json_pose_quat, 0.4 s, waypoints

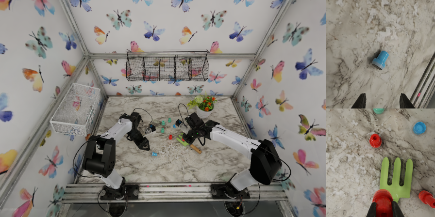R 278 -73 115, 28 31 -91, 77 -64 2, 17. L 225 167 95, -21 -45 -87, -74 -50 44, 42. Camera -128 75 887, 64 -1 -77, -1 -100 1
{"right": {"position": [0.278, -0.073, 0.115], "rotation": [0.081, -0.884, -0.416, -0.196], "gripper": 0.017}, "left": {"position": [0.225, 0.167, 0.095], "rotation": [0.258, 0.867, -0.426, 0.007], "gripper": 0.042}}

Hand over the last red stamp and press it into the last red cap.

{"right": {"position": [0.316, -0.185, 0.112], "rotation": [0.088, -0.890, -0.391, -0.217], "gripper": 0.000}, "left": {"position": [0.216, 0.145, 0.075], "rotation": [0.182, 0.749, -0.632, 0.079], "gripper": 0.043}}
